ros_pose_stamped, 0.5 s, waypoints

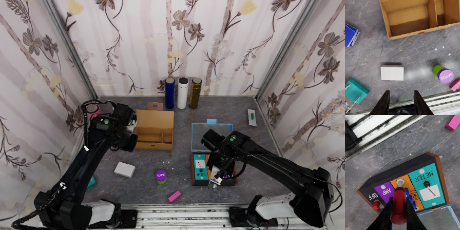R 156 -144 142, -4 2 -100, 44 90 0, 20. L 250 238 211, 24 -6 -97, -26 -96 0, 35. Camera -116 62 882, 62 -2 -78, -1 -100 1
right_pose: {position: {x: 0.1563, y: -0.1442, z: 0.1419}, orientation: {x: -0.225, y: -0.974, z: -0.004, w: 0.019}}
right_gripper: {position: 0.0198}
left_pose: {position: {x: 0.2502, y: 0.2381, z: 0.2106}, orientation: {x: 0.983, y: -0.132, z: 0.126, w: 0.015}}
left_gripper: {position: 0.0349}

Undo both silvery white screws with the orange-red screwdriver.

right_pose: {position: {x: 0.1643, y: -0.1430, z: 0.1579}, orientation: {x: -0.270, y: -0.963, z: -0.004, w: 0.013}}
right_gripper: {position: 0.0074}
left_pose: {position: {x: 0.2501, y: 0.2381, z: 0.2106}, orientation: {x: 0.983, y: -0.132, z: 0.126, w: 0.015}}
left_gripper: {position: 0.0350}
